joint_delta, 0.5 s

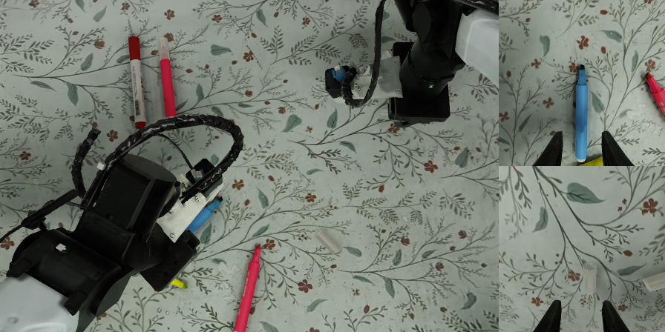R joints 6 121 93 -66 -1 -72, 387 -264 53, -4 0 -100, 98 -21 -4, 36. L joints -38 95 55 -28 7 15, 268 65 59, 22 -33 -92, -82 -57 1, 36. Camera 154 -6 750, 26 -5 -97, -17 -99 0

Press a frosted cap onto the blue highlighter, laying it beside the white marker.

R495518464569502471501 L489571497583491489501
